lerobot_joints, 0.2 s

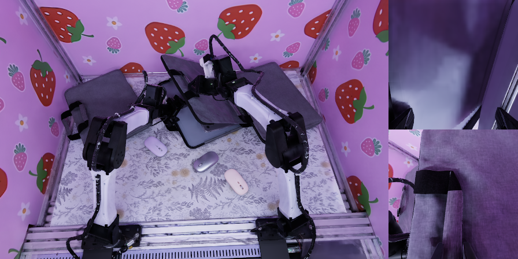R joints 24 124 105 -19 -25 30, 521 -4 184, 48 68 -55, 30 -72 -62, 20. L joints -19 129 87 -7 31 -62, 495 50 46, 37 -67 -65, 35 -54 76, 85. Camera -89 5 910, 49 -1 -87, -4 -100 -2
{"right_j1.pos": 23.7, "right_j2.pos": 123.6, "right_j3.pos": 105.3, "right_j4.pos": -19.0, "right_j5.pos": -25.5, "right_j6.pos": 29.7, "right_grip.pos": 21, "left_j1.pos": -18.5, "left_j2.pos": 128.9, "left_j3.pos": 86.7, "left_j4.pos": -6.9, "left_j5.pos": 31.2, "left_j6.pos": -61.7, "left_grip.pos": 91}

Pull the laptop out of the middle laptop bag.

{"right_j1.pos": 23.6, "right_j2.pos": 124.3, "right_j3.pos": 106.3, "right_j4.pos": -19.6, "right_j5.pos": -27.5, "right_j6.pos": 28.3, "right_grip.pos": 0, "left_j1.pos": -19.6, "left_j2.pos": 127.5, "left_j3.pos": 85.7, "left_j4.pos": 0.0, "left_j5.pos": 31.9, "left_j6.pos": -62.6, "left_grip.pos": 94}
